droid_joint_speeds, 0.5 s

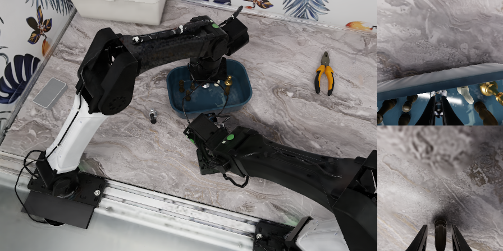R joints 61 91 47 -35 8 34, 162 -65 25, 20 10 -97, 44 -90 0, 31. L joints -40 136 116 -62 -11 -53, 404 15 40, 22 6 -97, 25 -97 -1, 10. Camera -49 -50 722, 39 11 -92, 25 -97 -1

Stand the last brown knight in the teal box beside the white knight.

[0.00, 0.00, -0.01, 0.01, 0.00, 0.00, 1.00, 0.00, -0.02, -0.02, 0.02, -0.01, 0.00, 0.75]
